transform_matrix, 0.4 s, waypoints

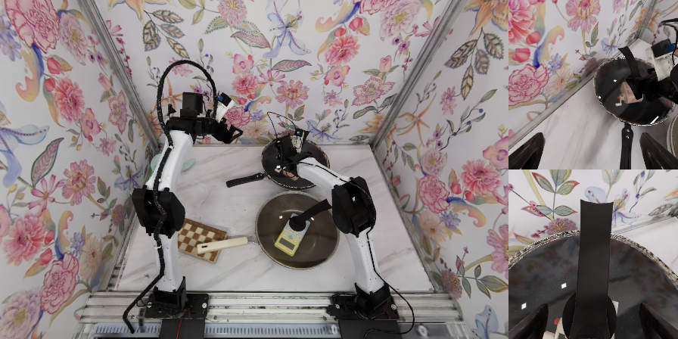R 564 -128 147, 78 -33 -54, -38 -93 3, 89. L 536 139 323, 58 -63 -51, -73 -68 2, 94. Camera -129 43 885, 63 1 -77, 1 -100 -1
right matrix: 0.505 -0.378 0.775 0.564 -0.182 -0.925 -0.333 -0.128 0.843 0.027 -0.537 0.147; gripper: 0.089
left matrix: 0.360 -0.728 0.583 0.536 -0.362 -0.685 -0.632 0.139 0.860 0.017 -0.511 0.323; gripper: 0.094

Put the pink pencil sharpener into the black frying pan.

right matrix: 0.520 -0.377 0.767 0.506 -0.178 -0.925 -0.334 -0.103 0.836 0.037 -0.548 0.179; gripper: 0.095
left matrix: 0.361 -0.727 0.584 0.536 -0.362 -0.687 -0.631 0.139 0.860 0.016 -0.511 0.323; gripper: 0.095
